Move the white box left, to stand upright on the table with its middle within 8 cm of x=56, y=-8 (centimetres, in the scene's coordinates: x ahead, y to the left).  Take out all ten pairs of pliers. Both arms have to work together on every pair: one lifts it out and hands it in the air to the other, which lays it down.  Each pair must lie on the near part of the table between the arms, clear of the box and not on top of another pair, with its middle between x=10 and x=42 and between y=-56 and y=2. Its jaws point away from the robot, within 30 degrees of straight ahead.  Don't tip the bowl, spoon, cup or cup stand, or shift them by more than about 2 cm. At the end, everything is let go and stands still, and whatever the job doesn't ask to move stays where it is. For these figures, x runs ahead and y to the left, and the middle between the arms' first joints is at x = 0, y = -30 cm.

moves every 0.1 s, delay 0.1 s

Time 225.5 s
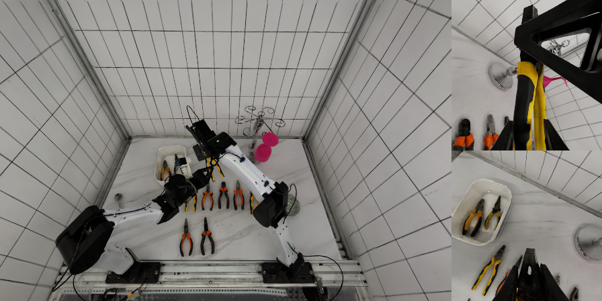C550 R480660385477576560589492545025 L486670366560513579551418475030

R500496499 L498506499
R500496499 L498506499
R500496499 L493504491
R500497500 L487503484
R500497500 L479503473
R499498501 L473505466
L477514470496500503500
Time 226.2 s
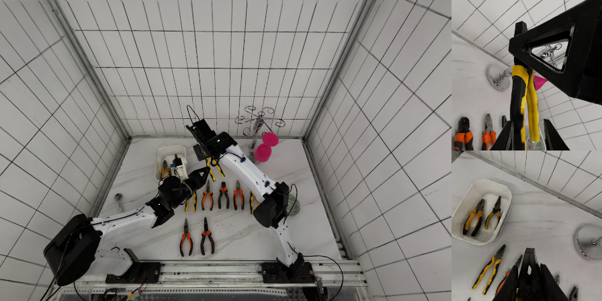C550 R480660385477576561589492545025 L482664361560508580549417472031

R502505492497502501490 L472534486488499512500
R505511483495503501490 L467550501482499521500
R506512483495503501490 L472554505481499521500
R507513476494504502490 L474551509481500522500
R504512471494504504490 L480547510481502522500
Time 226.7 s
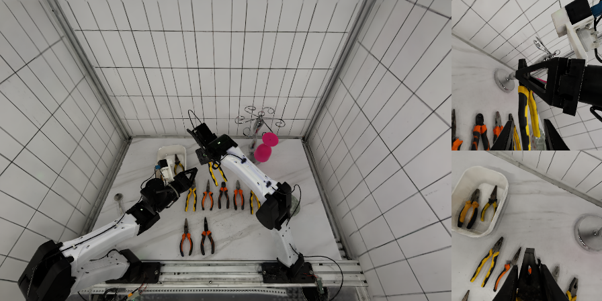C550 R484665381481581556590492542025 L470662359557515581555420476031

R505516465493504504490 L477545513480502522500
R504518463492505505490 L474546515480501523500
R503519464492505506490 L475552514478501524500
R503521465491506506490 L475555512477502524500
R503523464490506506490 L473554511477501523506
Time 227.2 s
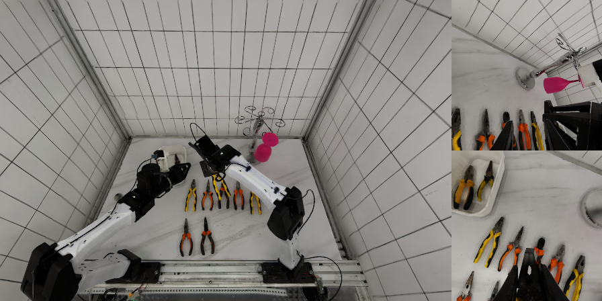C550 R489673367484586548593496537025 L461665367551535579571431485031

R503525463490506506490 L471552511477501522506
R503526463490505505490 L472551509477501522500
R504527462489505505490 L471550509477501522500
R504527463489505505490 L471549508477501522500
R505528463489506505490 L470549507477501521500
